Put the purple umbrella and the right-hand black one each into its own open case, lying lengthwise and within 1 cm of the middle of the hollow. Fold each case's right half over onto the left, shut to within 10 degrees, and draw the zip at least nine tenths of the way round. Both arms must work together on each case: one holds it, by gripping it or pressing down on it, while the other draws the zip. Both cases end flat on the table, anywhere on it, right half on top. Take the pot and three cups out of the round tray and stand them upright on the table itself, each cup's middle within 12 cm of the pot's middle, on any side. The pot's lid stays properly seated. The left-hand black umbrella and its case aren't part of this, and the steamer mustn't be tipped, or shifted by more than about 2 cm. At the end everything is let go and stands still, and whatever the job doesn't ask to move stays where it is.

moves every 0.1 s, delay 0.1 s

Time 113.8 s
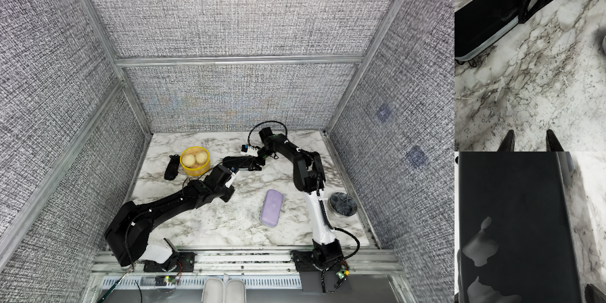C551 R525722405445583506512501599092 L498698354538577551577505436026

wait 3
R505487497 L504501496501494500500
R510473495 L508501493502489499500
R514462494 L510501491502485498500
R516454494 L507502493503480498500
R519453494 L504503496504477498500
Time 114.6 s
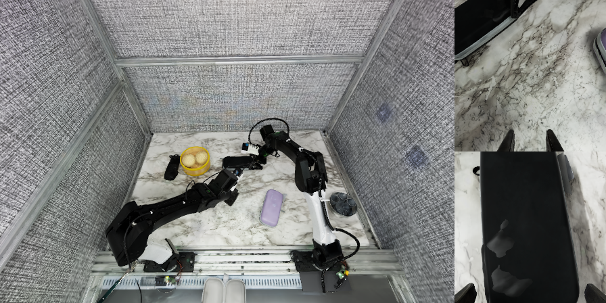C551 R526712403444583506512500599092 L503697350535576555581505441026

R522458493498501500500 L504504497504476498500
R523468485495508498500 L505505497505473498500
R522476478492514496500 L507504496506470497500
R519487473490519495500 L509500495507468497500
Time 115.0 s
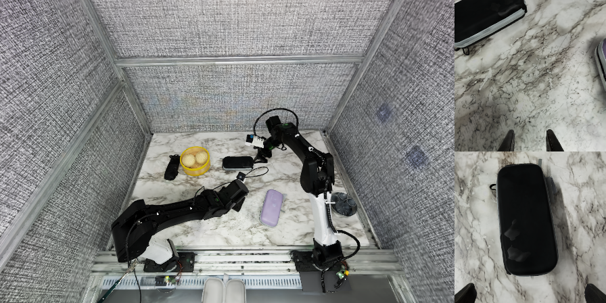C551 R530698401444582509516500599092 L507699345525573563590507457026

R518497476490523494500 L509498494508467496500
R517507481490526493500 L506498494509466497500
R514511485491527492500 L503500493509466497500
R511510487492527492500 L500501493509467498500
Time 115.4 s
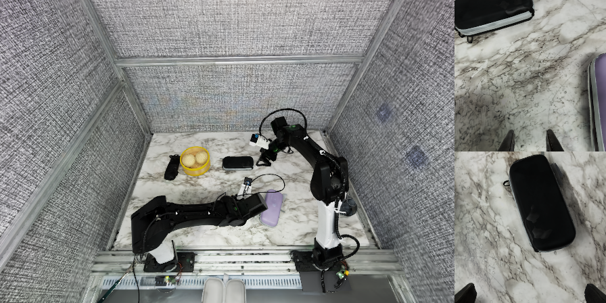C551 R535694391449585512537509592092 L516699340511569572598504481026

R511508487493527492500 L497502493509468499500
R512507488494527492500 L495501493509470500500
R514507488494528492500 L494501492508472502500
R514507488494528492500 L492501492508474503500
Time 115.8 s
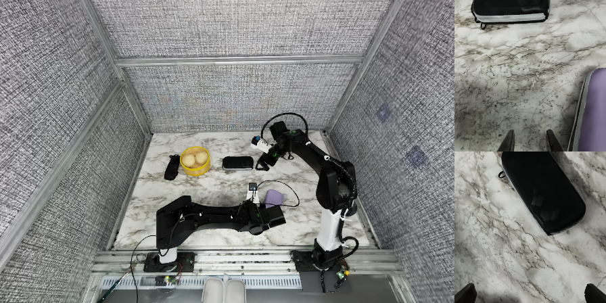C551 R536694384457589516558514581092 L521700337495565576600500507026

R514508487493528492500 L491500492508476503500
R514508487493528492500 L486500496507482505500
R515508486493528492500 L483499499506488506500
R515509484493528492500 L481498502505493507500
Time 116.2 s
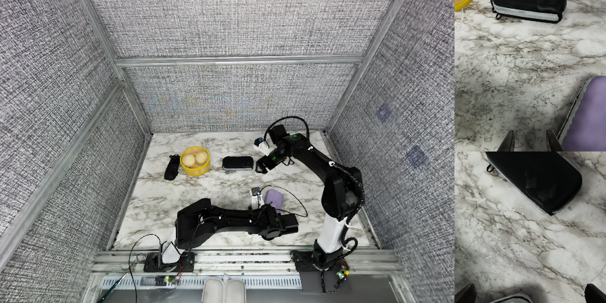C551 R538693378465592519576516563092 L523700334484563576597497524026

R516509483493528491500 L485498503504496507500
R516509482492528491500 L489499503504497507500
R517509481492528491500 L490499504504498507500
R518509480491528490500 L492499503503499506500
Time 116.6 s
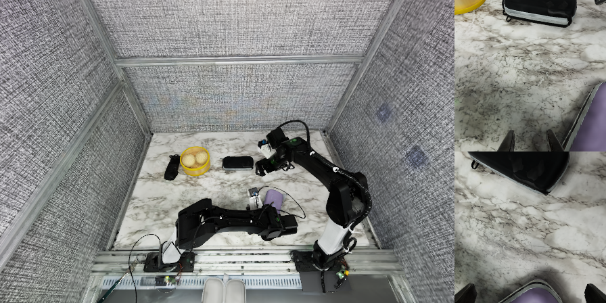C551 R540693372473594520589517543092 L521700335480561576596498527026

R519509479491528490500 L494500502502499505500
R519509479491528490500 L496500501501500503500
R520510478491528490500 L498500501
R520510478491528489500
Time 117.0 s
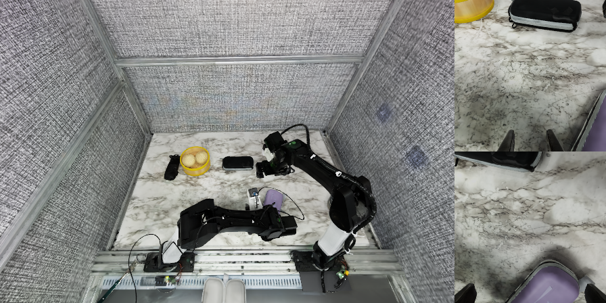C551 R542692365481597518597516519092 L519700335477559578596501527026

R519509478491527489500
R519509477491527489500
R520508476491527489500
R522511474491528489500
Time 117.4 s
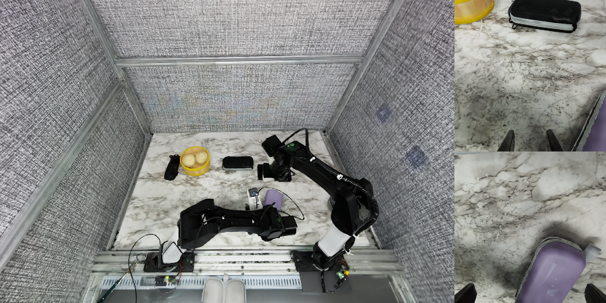C551 R543692358489599512599512494092 L519700335477559578596501527026

R522514472492527489500
R520514479494520489500
R518516483496514490500
R516517489498509491500
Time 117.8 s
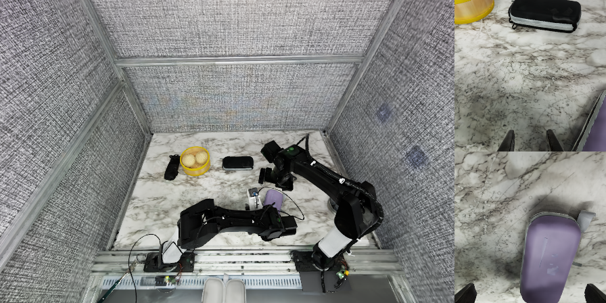C551 R546694351494600507596507474092 L519700335477559578596501527026

R515519490499506492500
R513517493500504493500
R511515497502503494500
R511513499502502494500
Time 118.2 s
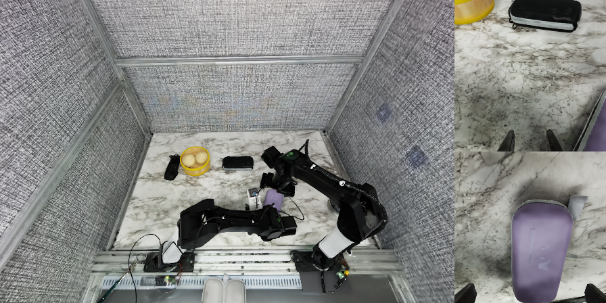C551 R548698346496600504595505469092 L519700335477559578596502527026

R510513499502502494500
R510513499502502494500
R510513498501502493500
R510510500501501494500
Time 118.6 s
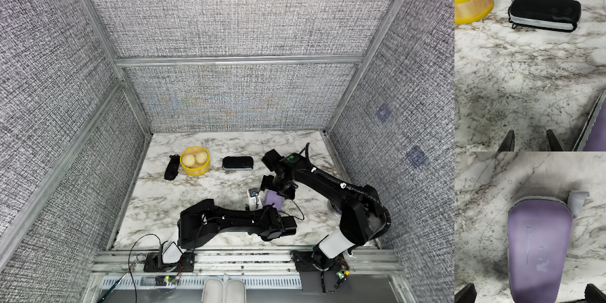C551 R548700345496600505595505468092 L519700335477559578596502527026

R510508503502501494500
R510507503502501494500
R510507503501501493500
R510507503501501493500
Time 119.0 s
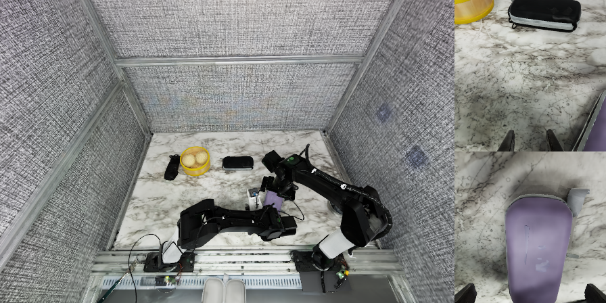C551 R548700344496600505595505468092 L519700335477559578596502527026

R510507503501501493500
R509507502501500494500
R507506501500500495500
R504505501499500497500
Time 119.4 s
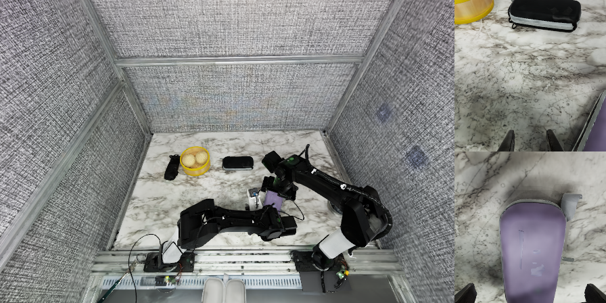C551 R550701345500600507594502467092 L519700335477559578596502527026

R501504501
R500503501
hold
hold
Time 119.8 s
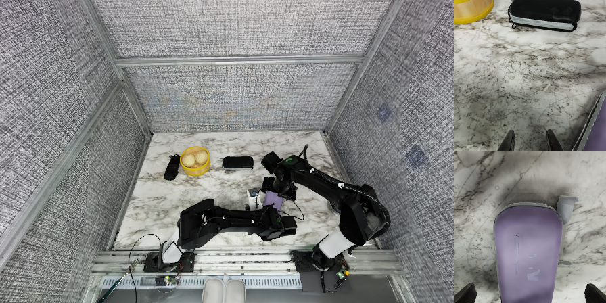C551 R551702345502600506595500467092 L519700335477559578596502527026

hold
R500508505499500501500
R501517510497501502500
R501524513495501502500
R502528514494501503500
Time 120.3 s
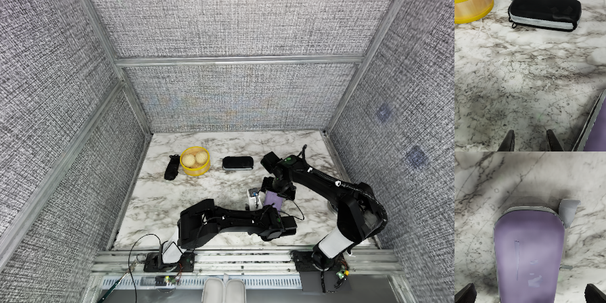C551 R551706348503600504594499466092 L519700335477559577596502527026

R500527509495500504500
R498524505497499504500
R497516502498499504500
R497514501499499503500
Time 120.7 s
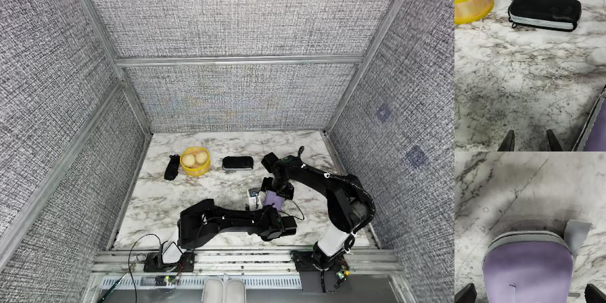C551 R552714350502600500594498465092 L519700335477559577596502527026

R497514501499499503500
R498515499
R499512499
R499510499
